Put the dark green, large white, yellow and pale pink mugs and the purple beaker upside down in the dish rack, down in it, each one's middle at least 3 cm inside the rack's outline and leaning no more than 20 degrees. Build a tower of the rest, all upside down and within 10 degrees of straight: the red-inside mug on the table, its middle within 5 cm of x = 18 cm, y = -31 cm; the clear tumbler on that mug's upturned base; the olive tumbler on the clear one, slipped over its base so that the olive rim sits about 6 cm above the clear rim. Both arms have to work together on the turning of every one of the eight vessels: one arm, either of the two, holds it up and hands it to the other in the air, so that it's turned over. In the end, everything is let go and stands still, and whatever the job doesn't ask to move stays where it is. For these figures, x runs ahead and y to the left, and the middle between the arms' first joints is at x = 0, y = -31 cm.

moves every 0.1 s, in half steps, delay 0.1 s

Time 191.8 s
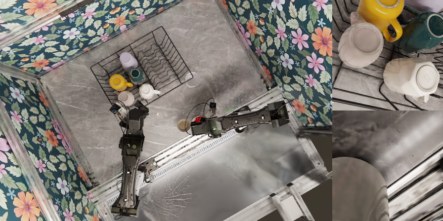C587 R555787245506600499598494483006 L460747266481576562561460568091

R497402508487500513495 L541498520515504458500
R499406517488498516495 L533496529517506462500
R504408524486494517495 L531488535520506462500
R503400528484492523495 L527488540521506463500
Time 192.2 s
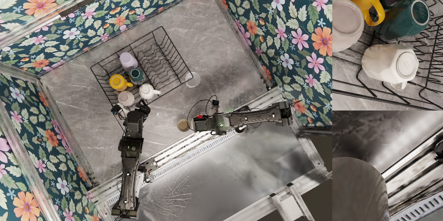C587 R553774247499600493598499480006 L465748268495574567553445565091

R501420518488490521495 L525488530515506471500
R500420516489488527495 L525484533518508471500
R503416518491486531495 L525486536519510469500
R498404524491488537495 L524490537519510467500
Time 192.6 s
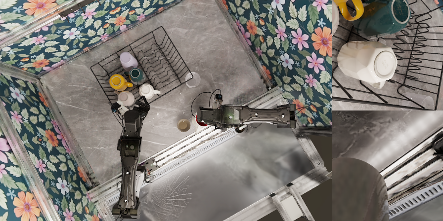C587 R553764252491599487597506479006 L467746272505568573545433559091

R477404533497486549495 L526484541524514460500
R459414532500484554495 L529474546528516456500
R434440529503482554495 L530468542529520457500
R409456527508482555495 L531464538530522460500
